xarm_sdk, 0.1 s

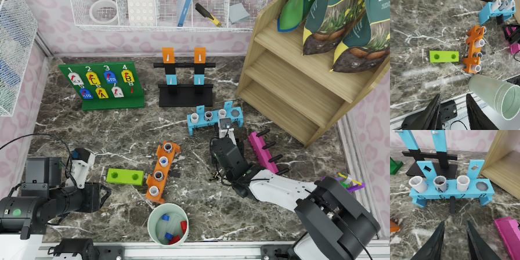R 357 -96 65, 80 12 -59, 15 -99 -1, 38. L 163 246 170, 32 -34 -88, -12 -94 32, 42. Camera 21 -1 896, 40 -1 -91, 0 -100 1
right.set_servo_cartesian([356.7, -95.6, 64.7, -179.2, -53.8, 7.7])
right.set_gripper_position(339)
left.set_servo_cartesian([163.0, 245.7, 170.4, 160.1, -20.2, -0.4])
left.set_gripper_position(376)

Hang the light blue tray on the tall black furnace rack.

right.set_servo_cartesian([367.6, -87.4, 61.0, -179.3, -54.9, 9.2])
right.set_gripper_position(330)
left.set_servo_cartesian([163.1, 245.7, 170.5, 160.1, -20.2, -0.5])
left.set_gripper_position(375)
